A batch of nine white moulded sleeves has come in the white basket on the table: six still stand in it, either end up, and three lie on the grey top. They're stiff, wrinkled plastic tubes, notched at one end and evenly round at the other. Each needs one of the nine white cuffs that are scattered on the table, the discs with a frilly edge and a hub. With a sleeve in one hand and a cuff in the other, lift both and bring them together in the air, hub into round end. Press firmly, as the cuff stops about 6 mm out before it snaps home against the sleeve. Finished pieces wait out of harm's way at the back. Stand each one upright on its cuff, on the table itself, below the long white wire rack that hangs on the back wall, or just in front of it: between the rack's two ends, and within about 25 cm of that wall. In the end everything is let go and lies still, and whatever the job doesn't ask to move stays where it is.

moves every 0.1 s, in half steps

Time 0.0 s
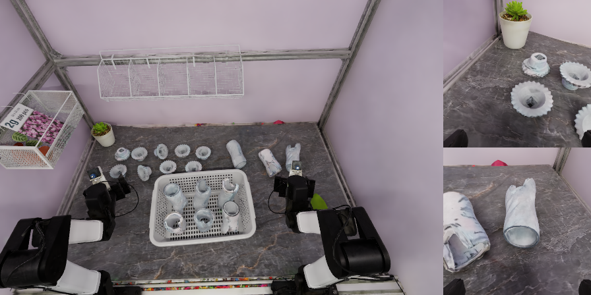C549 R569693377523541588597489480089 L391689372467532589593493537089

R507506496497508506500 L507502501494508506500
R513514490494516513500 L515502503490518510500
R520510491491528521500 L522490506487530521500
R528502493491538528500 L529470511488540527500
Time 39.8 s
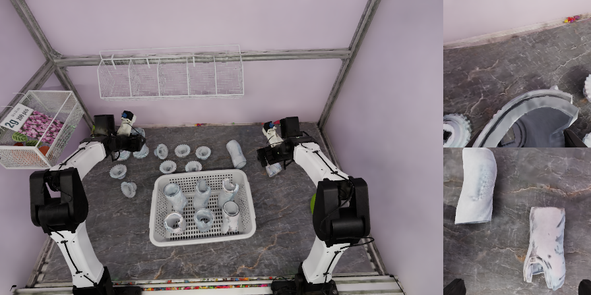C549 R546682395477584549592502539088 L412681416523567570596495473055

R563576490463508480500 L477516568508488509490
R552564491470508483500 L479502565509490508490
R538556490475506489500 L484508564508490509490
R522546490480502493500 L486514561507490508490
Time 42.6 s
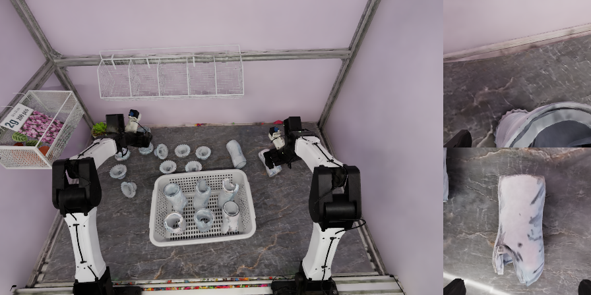C549 R555692395487592536594500534088 L410692431517565574597500477083

L500496500
L500496500
L500496500
L500496500
L500496500
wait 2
L500496500
hold
L500488488500502500506
L501480477500502500506
L500456447500504500500
L500422422503506501500
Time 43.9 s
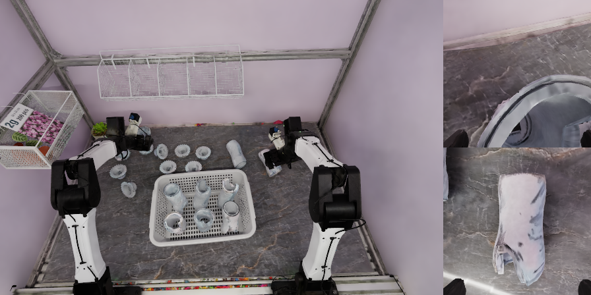C549 R555692395487592536594500534088 L411694426518568571597499477088

L499402413507510505500
L493402414510512506500
L488430417508512507500
L486468411498512508500
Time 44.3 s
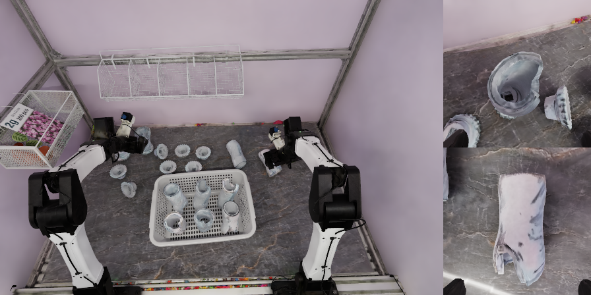C549 R555692395487592536594500534088 L410680414520565574596501473088

L488486406493512508500
L489488400492512509500
L493484426494510506500
L503488429486510508500
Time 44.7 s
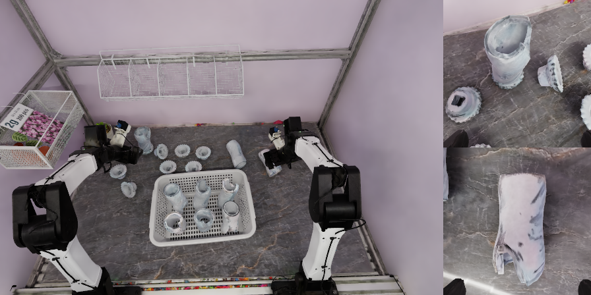C549 R555692395487592536594500534088 L408679402520568571595503470088

L516498422478510510500
L519508420474510510500
L539514434468510513500
L560522457465510515500
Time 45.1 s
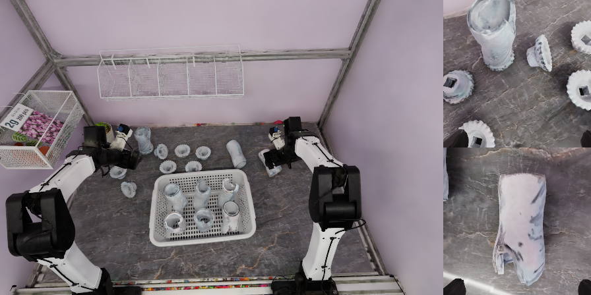C549 R555692395487592536594500534088 L412679394520575563594503466088

L576528484467508514500
L574530509470506512500
L563544517471502510500
L555550520473498509500
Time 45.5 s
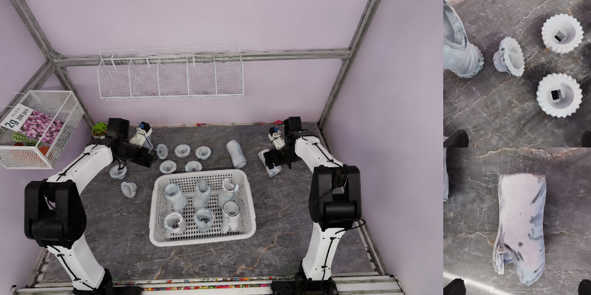C549 R555692395487592536594500534088 L426682397521582553591503459088

L553546525474498508500
L553540529479498507500
L555540533481498506500
L555544528481498506500
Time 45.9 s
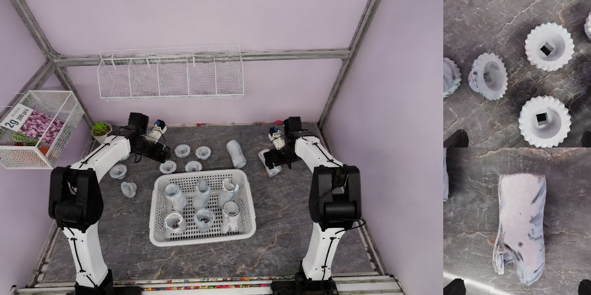C549 R555692395487592536594500534088 L437688404520586547590502457088

L552544526479498507500
L549544525481500506500
L540540521481500506500
L531536515483498507500
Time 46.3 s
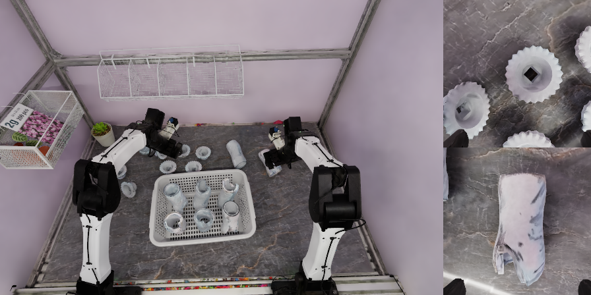C549 R555692395487592536594500534088 L446692412521588542590500456088

L525532507485498506500
L518528499485498506500
L513522499490500506500
L507518501491500505500
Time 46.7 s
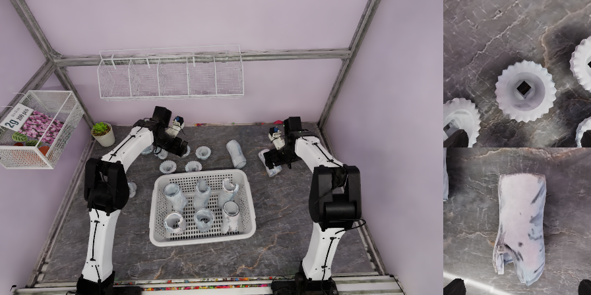C549 R555692395487592536594500534088 L450694415520589541590500455088

L506518499491500505500
L505516502494500506500
L507518501494500506500
L509518500494500506500
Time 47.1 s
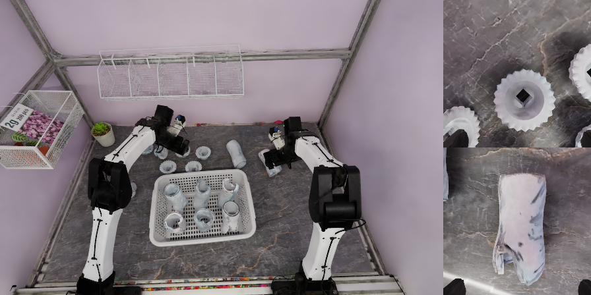C549 R555692395487592536594500534088 L452694417521589541589500455088

L507518501493500504500
L502518496493500504500
L499518489493500504500
L498518488491500505500
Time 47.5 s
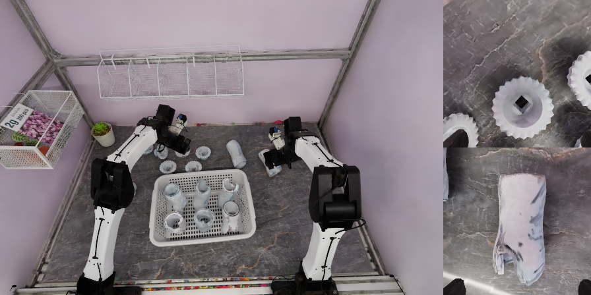C549 R555692395487592536594500534088 L453694419521588542589500455088

L498516488491500505500
L498516488491500505500
L498516488493500504500
L498512492
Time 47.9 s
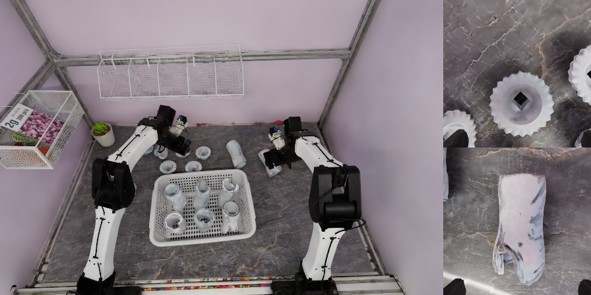C549 R555692395487592536594500534088 L453696417520590539589500455088

L498506497
L498504497
hold
hold
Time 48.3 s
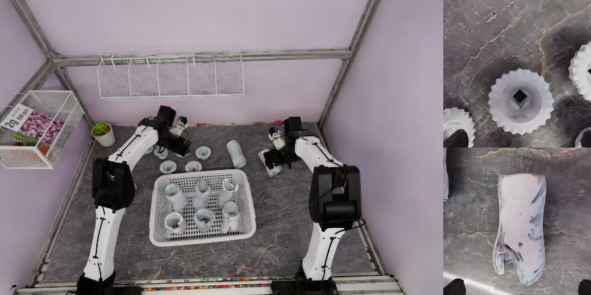C549 R555692395487592536594500534088 L453696417519590538589500455088

hold
hold
R495500516505502502500 L506504506502500496500
R491502533511502503500 L510506510504500491500
R482520554513502502500 L510520517502500492500
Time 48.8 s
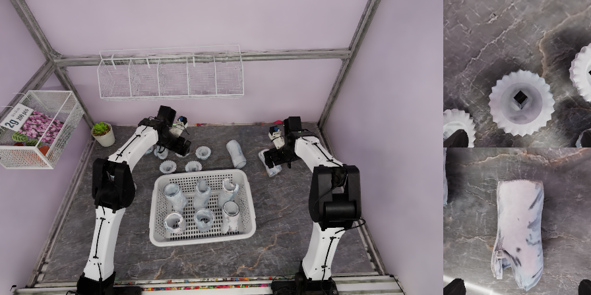C549 R555692397487591539594500533088 L453697417520590539589500455088

R475536569511500503500 L509536520502500495500
R479530560508500502500 L506532519
R478526558507500501500 L506526522
R479518553506500499500 L507510524506500499500
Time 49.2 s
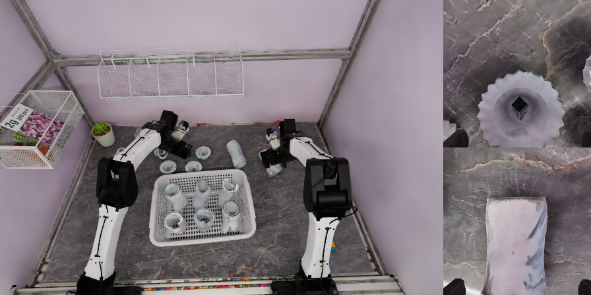C549 R553701404486591538595501533088 L453704418519591536589499455088

R481520552506500499500 L507500528509500500500
R486518540 L507498524507500501500
R491520528 L507502521506500499500
R491512526503500498500 L507506517
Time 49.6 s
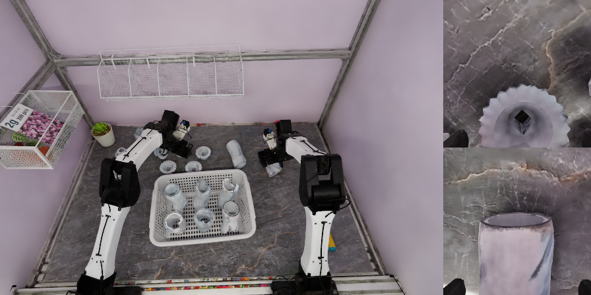C549 R552707408486592538594501533088 L454705420519591537589500455088

R491510528 L506508515
R490508527 L507506517
R490508524 L507502517
R491502521 L507498517506500499500
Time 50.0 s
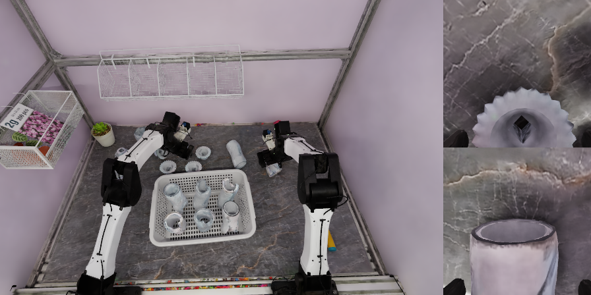C549 R552710409486592537594501533088 L454708420519591537589500455088

R490502519503500498500 L507498517506500499500
R491504517 L507498517506500499500
R491504517 L506500515
R492500514 L505498513
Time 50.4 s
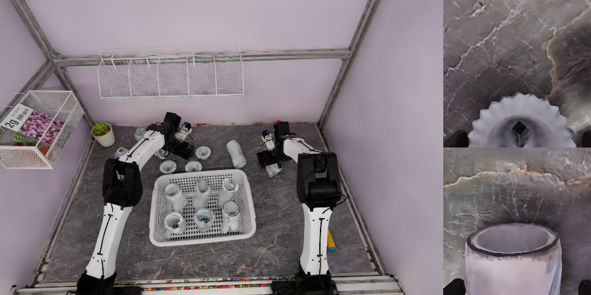C549 R552711410486592537594501533088 L455709421519591536589500455088

R493498511501500497500 L505494513
R493496508 L505492513505498497500
R493496508 L505492513505500497500
R493496508501500497460 L505492513505500497460
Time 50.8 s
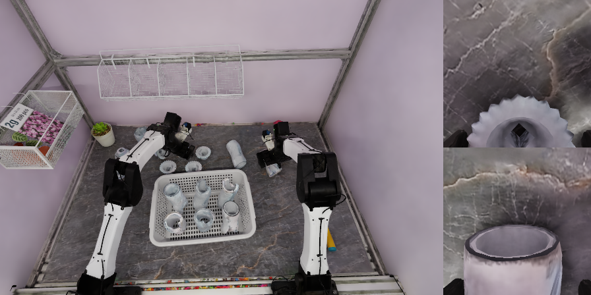C549 R552711410486592538594501533080 L455709421519591537589500455080

R493496508501500497460 L503494510505500497460
R493496508501500497460 L501496506503500498460
R496496505501500497460 L499498503502500499460
R498496504502500499460 L500500500500500500460
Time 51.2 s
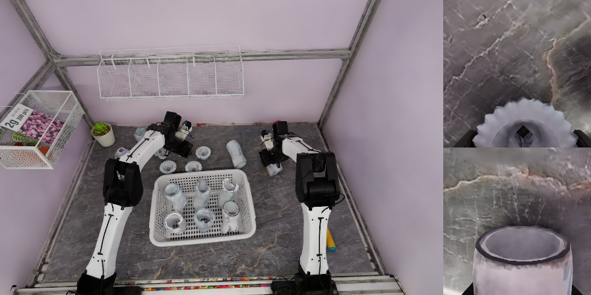C549 R551711411487592537594500533057 L455708423520590539589500455070

R498496504502500499460 L499500498498500501460
R499496503
R502496503
R501496502
R501496502
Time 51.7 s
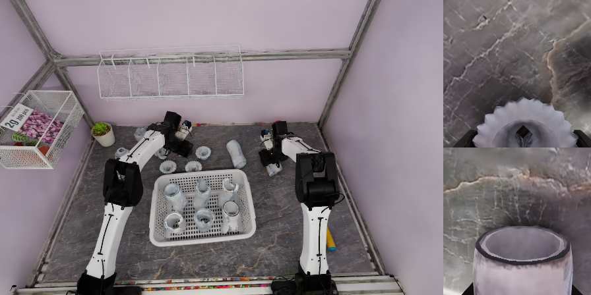C549 R551711411487592538594500533057 L455708423520590539589500455070

L498502497
L498502497
hold
hold
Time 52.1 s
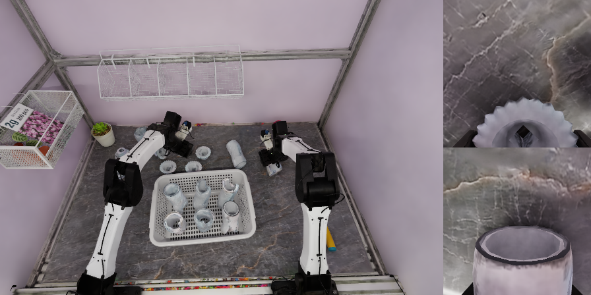C549 R551711411487592538594500533057 L455708422519590539589500455070

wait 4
R498486492497498499490 L501482506507498496490
R497474483495498498490 L504462511514498492490
R478440469496488498490 L507430505521496481490
R462410457501478497490 L511394496527494471490
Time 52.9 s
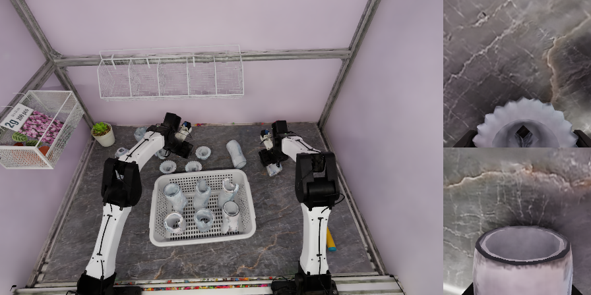C549 R550710409487593535594500534057 L455709421521589540590499456070

R445392451505468497490 L516382488525492463490
R439388449510462497490 L527372494529490458490
R439408445510462497490 L526376497530490455490
R458448450503470498490 L519402501523492464490
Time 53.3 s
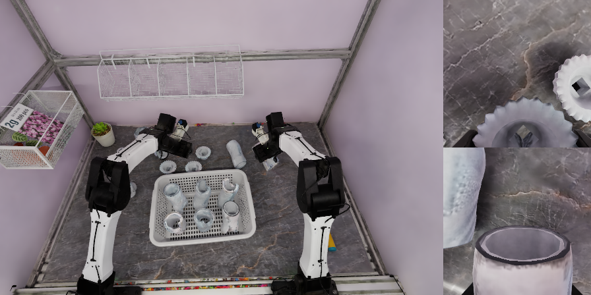C549 R541693405483590539587495549057 L458699416531583546591489460070

R459464443499470498490 L518412495519492464490
R455464441499468498490 L515414489518492462490
R449454435501464497490 L511412475517492461490
R438440432503458498490 L515398473519492457490
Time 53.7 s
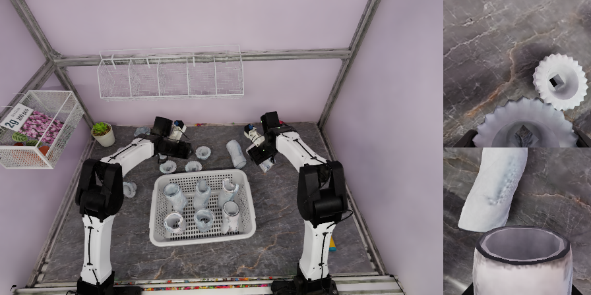C549 R534688399480590538579493561057 L460695411539578549590477464070

R437434430506456499490 L517388474524494454490
R446446434504460500490 L518392478524496457490
R443448429503456498490 L520388466523498452490
R440448422503452498490 L523382455525500447490
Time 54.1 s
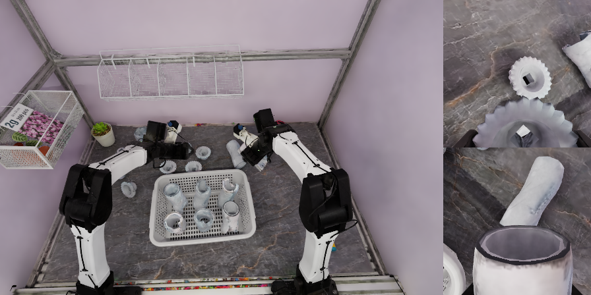C549 R525678392473589538566488574057 L462688405551568553586462466070

R434446416505446497490 L523378439525502442490
R430440413508444498490 L526370437527504441490
R436444419508446498490 L527368439527508441490
R440448423508448498490 L528374436526510444490
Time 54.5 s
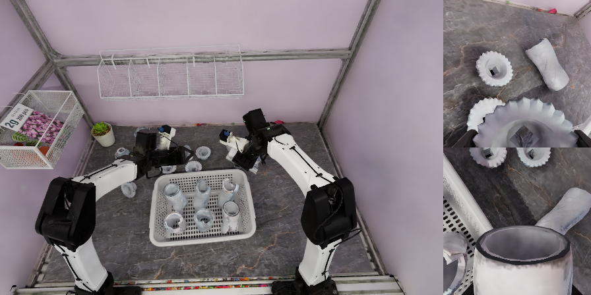C549 R514670382466588534544483588057 L465678394565552556575444465070

R457460440503458498490 L523392448522510453490
R460458445506458499490 L521398444521512456490
R460456445507458501490 L524398436521516456490
R462458446507462501490 L521406435519516460490
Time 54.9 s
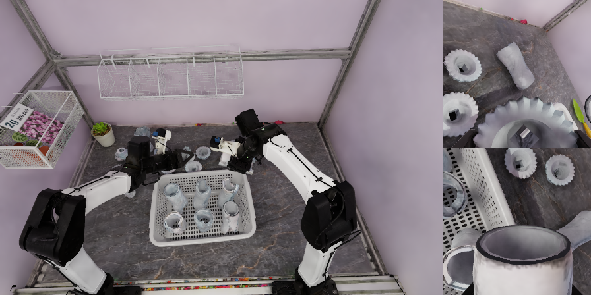C549 R507667376463588529526480594057 L467670385574538555562432462070

R459456443508462502490 L521402428519518460490
R460454445509462504490 L521400424518518458490
R465458451506466503490 L518410426518518462490
R473462460505474504490 L522410421516520463490
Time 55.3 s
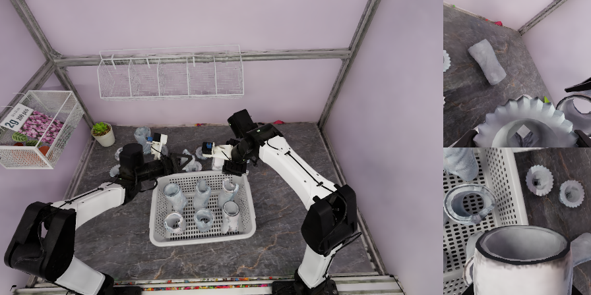C549 R501662370459587526511476596057 L469663376582524552549423459070

R481468470505482504490 L522412421517522465490
R485474474503488505490 L522418421515522466490
R489478476501490506490 L516428438515518473490
R493478479501492506490 L515438445515514478490
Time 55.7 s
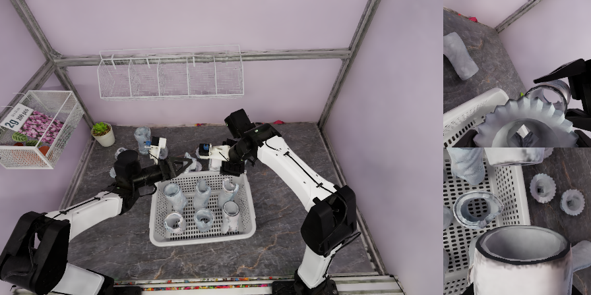C549 R499661369458587525507475597057 L472657368588513546535417456070

R496478481501494506490 L514446448514514480490
R496478481501494506490 L515454445514512480490
R496478481500494504490 L514454451515512482490
R496480481500494504490 L508456461515510487490
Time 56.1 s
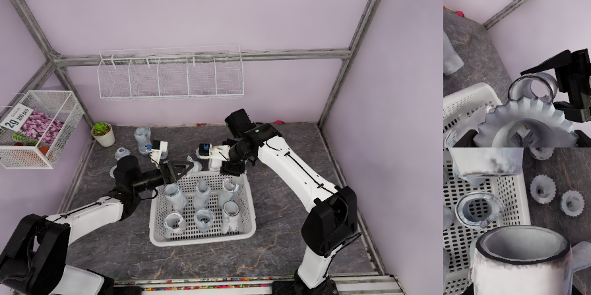C549 R499660368457587525506475597057 L474656364590508543528415456070

R496482484500494504490 L506460469515508489490
R497488490 L506468474515506494490
R499496494 L509478474513506495490
L508486477511506496490
